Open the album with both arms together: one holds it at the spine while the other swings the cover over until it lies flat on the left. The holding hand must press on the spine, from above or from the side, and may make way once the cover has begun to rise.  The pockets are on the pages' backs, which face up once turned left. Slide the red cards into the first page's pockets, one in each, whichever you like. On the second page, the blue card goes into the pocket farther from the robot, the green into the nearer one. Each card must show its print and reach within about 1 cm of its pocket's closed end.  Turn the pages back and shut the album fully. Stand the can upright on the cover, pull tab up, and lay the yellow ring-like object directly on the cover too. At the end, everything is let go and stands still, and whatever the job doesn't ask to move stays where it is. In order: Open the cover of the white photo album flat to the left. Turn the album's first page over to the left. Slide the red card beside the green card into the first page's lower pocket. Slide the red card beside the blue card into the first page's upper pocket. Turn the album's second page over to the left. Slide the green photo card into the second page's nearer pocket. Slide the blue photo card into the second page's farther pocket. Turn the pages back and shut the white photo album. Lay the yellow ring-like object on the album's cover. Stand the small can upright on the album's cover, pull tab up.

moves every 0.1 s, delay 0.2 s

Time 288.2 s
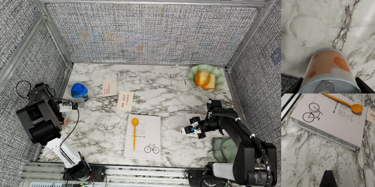C556 R554709334427568503477471593000 L387723359500600499533499406074

L500500500500500500495
L500500500500500500505
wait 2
L503477500500505500500
L506455500500510501500
L517437499500516501500
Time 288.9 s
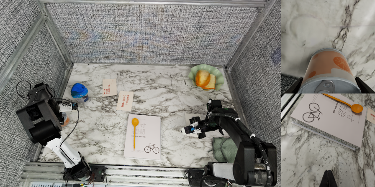C556 R554709334427568503477471593000 L387723359501600498533498406074

L524426498502519502500
L538438493502519502500
L546456487500517502500
L548472484499514501500
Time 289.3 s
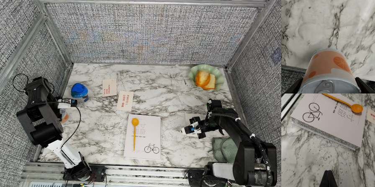C556 R554709334427568503477471593000 L391710360500600499521499402074

L547483483498513501500
L545486484499511501500
L544486486500510502500
L543485487501509503500
